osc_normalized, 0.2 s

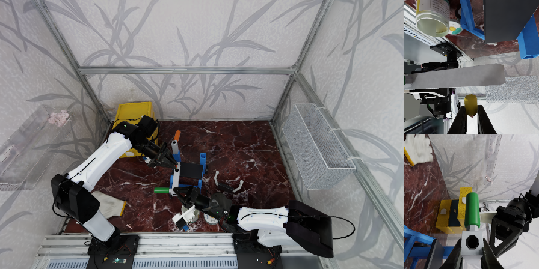R 152 30 221, 43 90 1, 2 -2 100, 22. L 244 46 266, -24 -75 -61, 95 -32 2, 13. Camera -119 -61 903, 63 -1 -77, -1 -100 1

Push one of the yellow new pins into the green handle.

[0.000, 0.000, 0.000, 0.000, 0.000, 0.000, 0.74, 0.003, 0.001, 0.001, 0.001, 0.006, 0.000, 0.84]
